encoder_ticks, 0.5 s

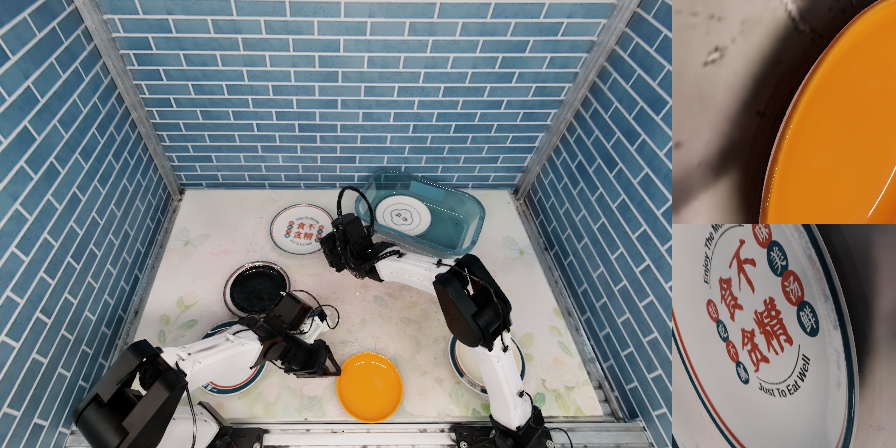R joints 40 129 92 -1 1 92, 472 78 72, 61 49 -63, -51 -36 -78, 31. L joints -38 78 31 -19 39 -35, 140 62 49, -14 -68 -72, -15 -70 70, 32. Camera -121 60 890, 63 -1 -77, -1 -100 1
2504,3518,3100,2031,2058,3095,31,1617,2938,2404,1831,2488,1651,32

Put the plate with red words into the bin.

2505,3545,3098,2063,2082,3098,32,1617,2938,2404,1831,2488,1651,32
